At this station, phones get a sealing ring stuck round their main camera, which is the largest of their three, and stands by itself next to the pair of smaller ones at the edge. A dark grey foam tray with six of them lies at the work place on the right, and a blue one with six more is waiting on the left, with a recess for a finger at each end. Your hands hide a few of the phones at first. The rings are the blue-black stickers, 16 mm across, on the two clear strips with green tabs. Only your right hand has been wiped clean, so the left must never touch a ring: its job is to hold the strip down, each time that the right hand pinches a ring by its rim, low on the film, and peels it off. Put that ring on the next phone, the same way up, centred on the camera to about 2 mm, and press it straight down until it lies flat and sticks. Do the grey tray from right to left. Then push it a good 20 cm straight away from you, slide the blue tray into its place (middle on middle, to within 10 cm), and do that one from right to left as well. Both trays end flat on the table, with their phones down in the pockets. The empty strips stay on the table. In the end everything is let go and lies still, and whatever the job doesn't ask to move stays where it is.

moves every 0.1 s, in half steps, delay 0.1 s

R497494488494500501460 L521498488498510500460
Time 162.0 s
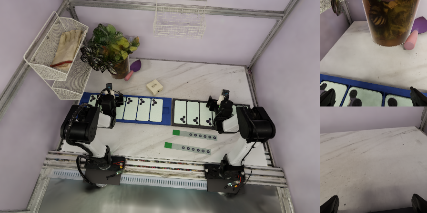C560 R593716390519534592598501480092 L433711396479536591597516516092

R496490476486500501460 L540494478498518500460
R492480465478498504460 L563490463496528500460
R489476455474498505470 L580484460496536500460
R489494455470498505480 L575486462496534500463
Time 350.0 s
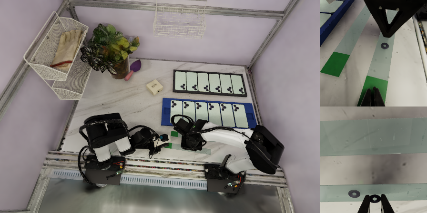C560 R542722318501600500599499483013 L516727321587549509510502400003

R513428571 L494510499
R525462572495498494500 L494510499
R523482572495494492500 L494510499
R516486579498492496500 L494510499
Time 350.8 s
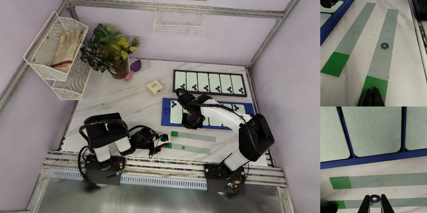C560 R544714344501600500598499480013 L516727321587549509510502400003

R509486590500492500500 L494510499
R511486589500492500500 L494510499
R513486587500494500500 L494510499
R513488587500494500500 L494510499
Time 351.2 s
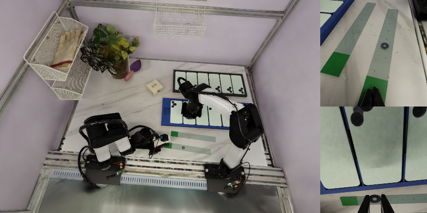C560 R545714359501600500598499481013 L516727321587549509510502400003

R511488583500494500500 L494510499
R512488577 L494510499
R512488555 L494510499
R512496543 L494510499
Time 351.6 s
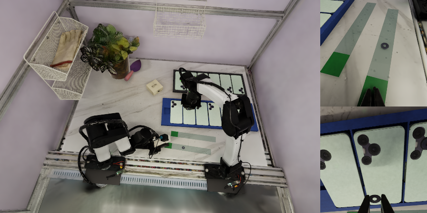C560 R546714373501600501598500482013 L516727321587549509510502400003

R511500533 L494510499
R509504531 L494510499
R509504529 L494510499
R507500525 L494510499
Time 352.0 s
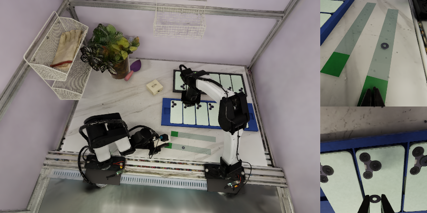C560 R546716377501600500598499483013 L516727321587549509510502400003

R507498525 L494510499
R506496523 L494510499
R508498523 L496510498
R508498523 L494510499
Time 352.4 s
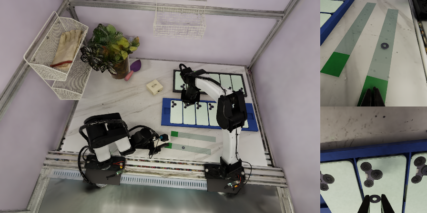C560 R547718380501600500599499483013 L516727321587549509510502400003

R508496519 L494510499
R505492514 L494510499
R505490510 L494510499
R505488510 L494510499
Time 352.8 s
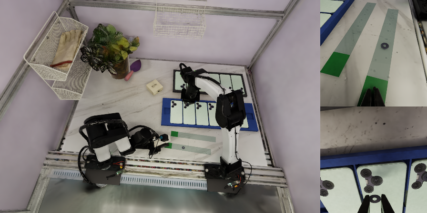C560 R547719381501600500599499483013 L516727321587549509510502400003

R505490508 L494510499
R507490507 L494510499
R505494506 L494510499
R504496504 L494510499
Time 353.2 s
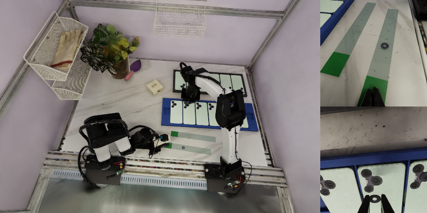C560 R547717382501600500599499483013 L516727321587549509510502400003

L494510499
L496510498
L494510499
L494510499
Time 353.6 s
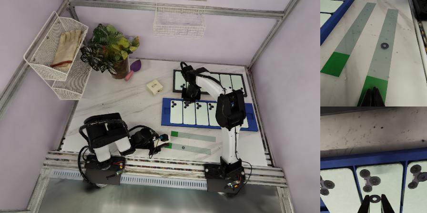C560 R548717382501600500599499483013 L516727321587549509510502400003

L494510499
R500506502 L494510499
R502512502 L494510499
R502520502 L494510499
R500526502 L494510499
R500534498 L494510499
R500538496 L494510499
R500532496 L494510499
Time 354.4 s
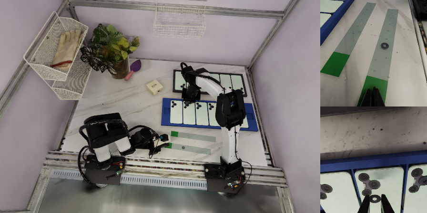C560 R548720382501600499599499483013 L516727321587549509510502400003

R498528498 L494510499
R498526500 L494510499
R500526498 L494510499
R500528496 L494510499
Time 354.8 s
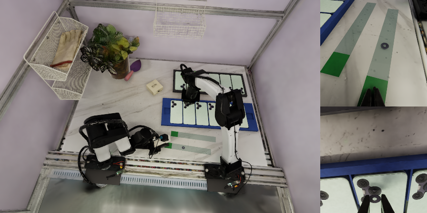C560 R548723383501600500599499483013 L516727321587549509510502400003

R499528494 L494510499
R500524496 L494510499
R500520496 L494510499
R500516496 L494510499
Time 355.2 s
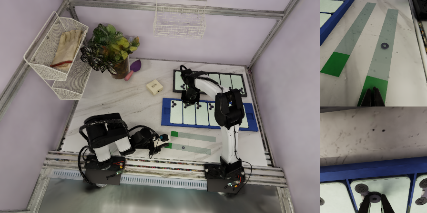C560 R548725382501600499599499483013 L516727321587549509510502400003

R500514496 L496510498
R500512496 L494510499
R500512496 L494510499
R500510496 L494510499
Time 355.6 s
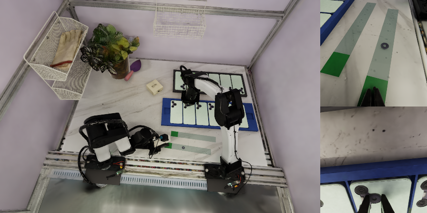C560 R548725382501600499599499483013 L516727321587549509510502400003

R500510496 L494510499
R500510496500500500527 L494510499
R500510496500500500527 L494510499
R500510496498500500517 L494510499
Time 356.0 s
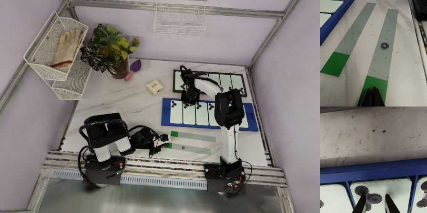C560 R547725383500600501599500484039 L516727321587549509510502400003

R507510493 L494510499
R507510491 L496510498
R509510491 L494510499
R507500493 L494510499
R508490495 L494510499
R508474495 L494510499
R506458497 L494510499
R499448474 L494510499
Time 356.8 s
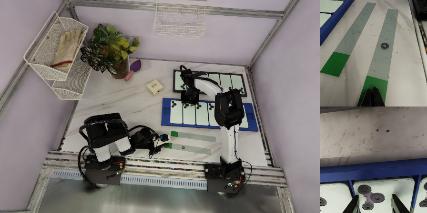C560 R547724382500600499599500483039 L516727321587549509510502400003

R493442450 L494510499
R491442437 L494510499
R484442425 L494510499
R478452420508500501500 L494510499
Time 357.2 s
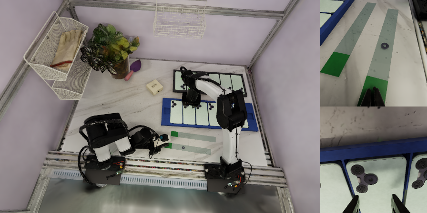C560 R547720375501600497599498484039 L516727321587549509510502400003

R477466416506502501500 L494510499
R476472420508502501480 L494510499
R474472426510504503481 L494510499
R475474428510504503490 L494510499
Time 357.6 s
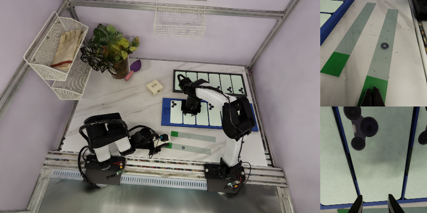C560 R545719359503600495599497485020 L516727321587549509510502400003

R476474426511506505500 L494510499
R475476428511506505500 L494510499
R477478428508506503500 L494510499
R474478426508506503500 L494510499
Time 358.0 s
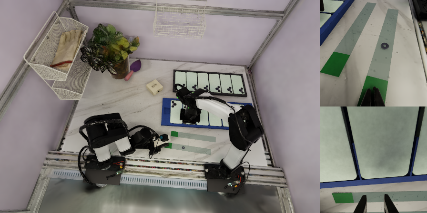C560 R542718345503600496599497486020 L516727321587549509510502400003

R476480422508506503500 L494510499
R480480422508506503500 L494510499
R480484422508508503500 L494510499
R481488428507508505500 L494510499
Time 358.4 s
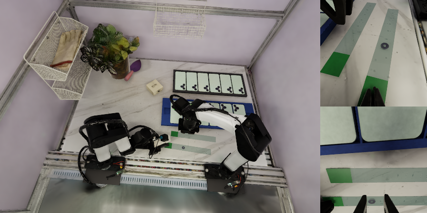C560 R539717332503600497599497487020 L516727321587549509510502400003

R481490432506508503500 L494510499
R485490451506508503500 L494510499
R487502469507508505500 L494510499
R492512483507508505500 L494510499
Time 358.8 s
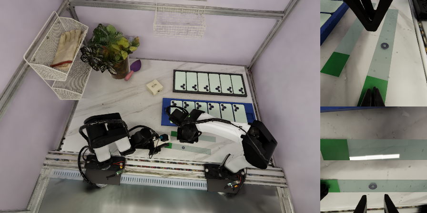C560 R537718322503600498599497486020 L516727321587549509510502400003

R493518487504508504500 L494510499
R489512489507506505500 L494510499
R487508493507504505500 L494510499
R489510493504502504500 L494510499
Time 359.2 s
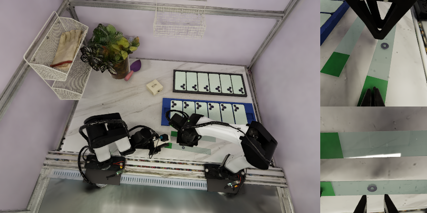C560 R537723319503600498599497484020 L516727321587549509510502400003

R489508495504502504500 L494510499
R491508493 L494510499
R493512491 L494510499
R495508492 L494510499
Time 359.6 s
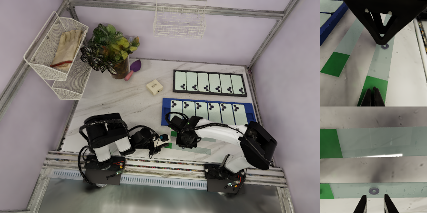C560 R537725319502600499599498484020 L516727321587549509510502400003

R494504497 L494510499
R494498499 L494510499
R496496498 L494510499
R498496496 L494510499
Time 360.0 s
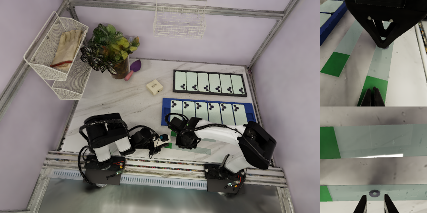C560 R536726319501600499599499483020 L516727321587549509510502400003

R498496496 L494510499
R498496498 L494510499
R500496500 L494510499
R500496502 L494510499
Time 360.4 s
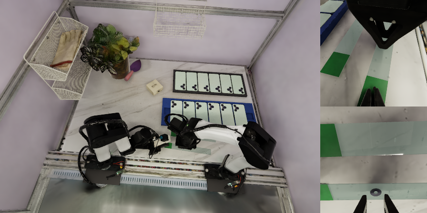C560 R536726318501600499599499483020 L516727321587549509510502400003

R500496500 L494510499
R500496500 L494510499
L494510499
L494510499
L494510499
L494510499
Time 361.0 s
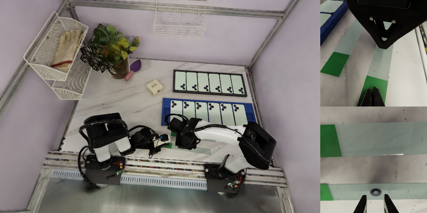C560 R536725318501600500599499483020 L516727321587549509510502400003

L494510499
L496510498
R502506498 L494510499
R504512496 L494510499
R504512496 L494510499
R500514498 L494510499
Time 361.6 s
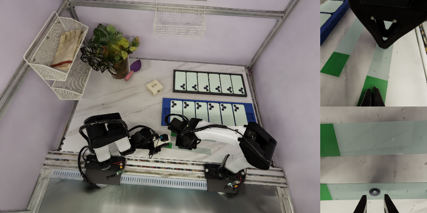C560 R537726317502600499599498483020 L516727321587549509510502400003

R494516503 L494510499
R494516505 L494510499
R494518503 L494510499
R494518503 L494510499
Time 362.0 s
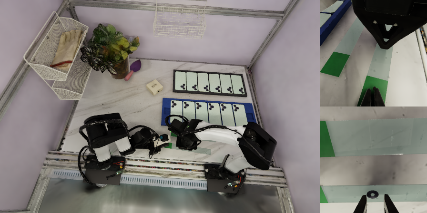C560 R537727317501600500599499483020 L516727321587549509510502400003

R496516502 L494510499
R498514502 L494510499
R498512500 L494510499
R498512500 L494510499
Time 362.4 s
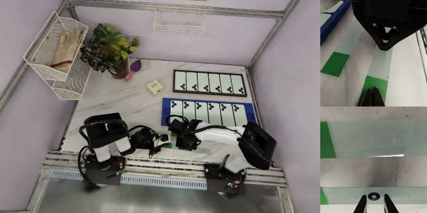C560 R537727317501600500599500483020 L516727321587549509510502400003

R498512500 L494510499
R498510500 L494510499
R500506500 L494510499
R500504500 L494510499
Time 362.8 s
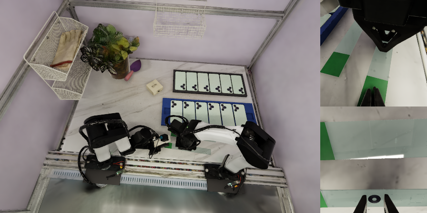C560 R536728318501600500599499483020 L516727321587549509510502400003

R502504500 L494510499
R502504500 L494510499
R502504498500500500488 L494510499
R502504498500500500488 L494510499
R502504498500500500494 L494510499
R502504498 L494510499
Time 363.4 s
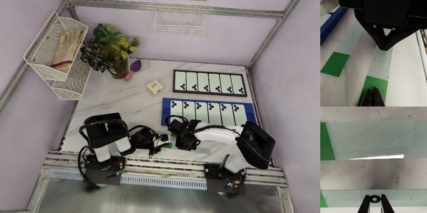C560 R536728318501600500599499483013 L516727321587549509510502400003

R502504498 L494510499
R502504498 L494510499
R502500500498500500504 L494510499
R500494500 L494510499
R500482500 L494510499
R500468500 L494510499
R495428515 L494510499
R495390527 L494510499
R493394553 L496510498
R499420570 L496510498
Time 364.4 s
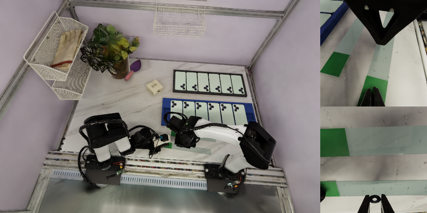C560 R533718322499600501598501482013 L516727321587549509510502400003

R509454571 L494510499
R508476574495494494500 L496510498
R500482578496492496500 L496510498
R495480585498492500500 L494510499
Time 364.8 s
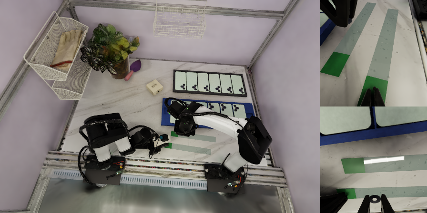C560 R534715335501600500598499481013 L516727321587549509510502400003

R493480589500494502500 L494510499
R493480589500494502500 L496510498
R493482589500494502500 L496510498
R493482589500494502500 L494510499
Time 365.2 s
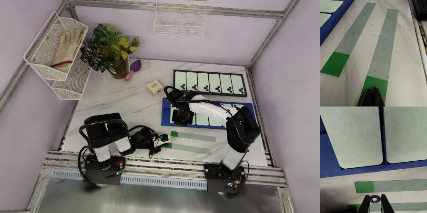C560 R532715350501600500598499481013 L516727321587549509510502400003

R495482589500494500500 L494510499
R497482587498494500500 L496510498
R497482587 L496510498
R501484584 L496510498
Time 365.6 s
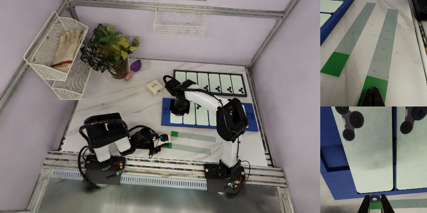C560 R529715365501600501598499481013 L516727321587549509510502400003

R502484574 L496510498
R506484554 L496510498
R506490538 L494510499
R507494529 L496510498
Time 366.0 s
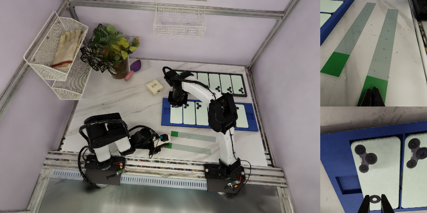C560 R528715376501600501598499482013 L516727321587549509510502400003

R505498530 L494510499
R507498529 L496510498
R507496525 L496510498
R506492523 L496510498
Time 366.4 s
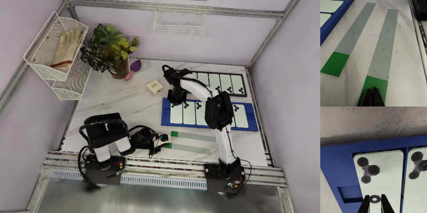C560 R528718380502600500598498483013 L516727321587549509510502400003

R506492521 L496510498
R504492522 L496510498
R504494522 L496510498
R506492517 L496510498
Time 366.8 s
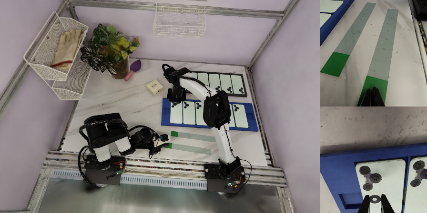C560 R528719382502600500599498483013 L516727321587549509510502400003

R507488511 L496510498
R507486507 L496510498
R507484507 L496510498
R507484507 L496510498
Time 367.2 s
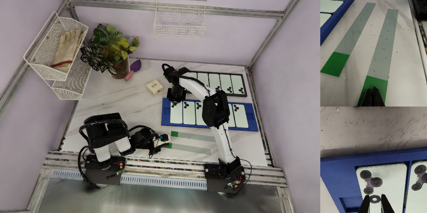C560 R528719383502600499599498483013 L516727321587549509510502400003

R507484507 L496510498
R505486506 L496510498
R502492502 L496510498
L496510498
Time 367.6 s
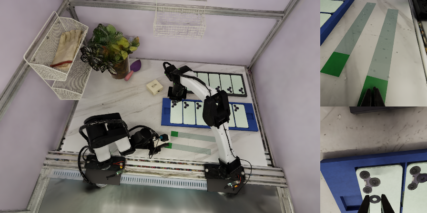C560 R529717384502600500599498483013 L516727321587549509510502400003

L494510499
L496510498
L496510498
L496510498
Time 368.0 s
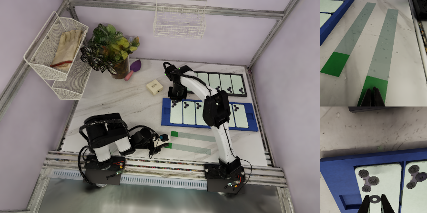C560 R529717384502600499599498484013 L516727321587549509510502400003

R498506502 L494510499
R498512504 L494510499
R498520504 L496510498
R498526504 L494510499
R500532504 L496510498
R500536502 L494510499
R502532500 L496510498
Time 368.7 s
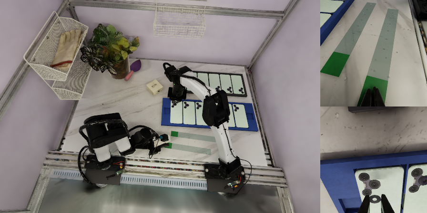C560 R529720384502600499599498484013 L516727321587549509510502400003

R500530500 L496510498
R502528500 L496510498
R502526500 L496510498
R502528500 L494510499
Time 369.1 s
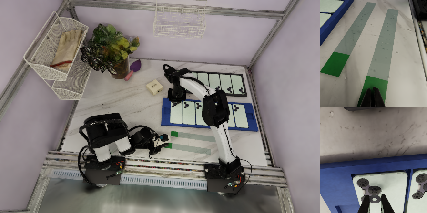C560 R529723384502600499599498484013 L516727321587549509510502400003

R502528500 L496510498
R502524500 L496510498
R502522498 L496510498
R502516498 L496510498
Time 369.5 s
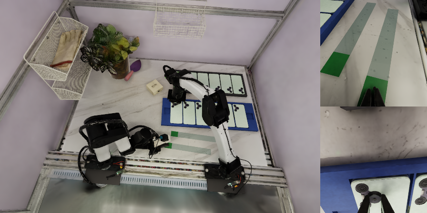C560 R529724384502600499599498484013 L516727321587549509510502400003

R502514498 L494510499
R502514498 L496510498
R502514498 L496510498
R500510498 L494510499
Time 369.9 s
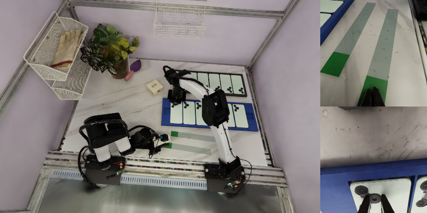C560 R529725384502600499599498484013 L516727321587549509510502400003

R500510498 L494510499
R500508498 L496510498
R500508498500500500527 L496510498
R500508498500500500527 L496510498
R498508498500500502516 L496510498
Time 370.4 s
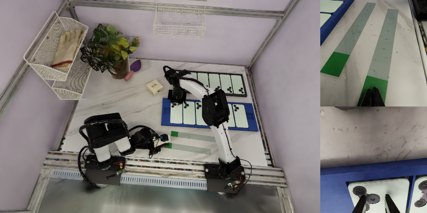C560 R530725384503600498598497483039 L516727321587549509510502400003

R492510501 L496510498
R492510501 L494510499
R492508503 L496510498
R492498503 L498504500
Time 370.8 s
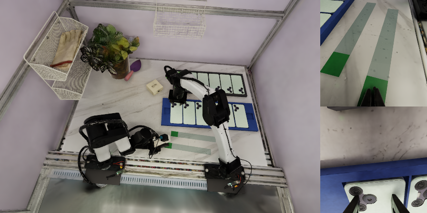C560 R530725384502600498598498483039 L516727321587549509510502400003

R492488505 L500496500
R492472505 L500490500
R490454505 L500484500
R492436505 L502472502
R496428498 L506458503
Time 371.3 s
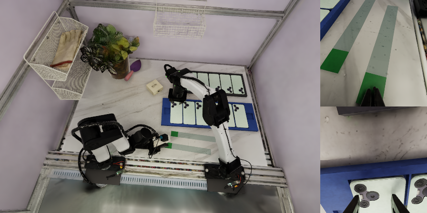C560 R529721386500600501598500483039 L514727320584553508510500400003

R499426492498500498526 L513426507504500496540
R501422488496500498526 L521396510505500489540
R503442486496500496513 L530396515508500483540
R504470481494500497500 L534418517508500481522
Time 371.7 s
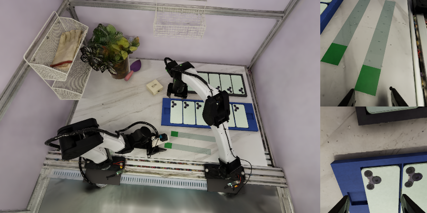C560 R528710388499600503598502483064 L512721319582557507509499400052

R506492479491500495500 L528450515507500485512
R502496484494500497500 L530452515508500483500
R501496488 L538438520512500477500
R499492492 L544430522513500473500
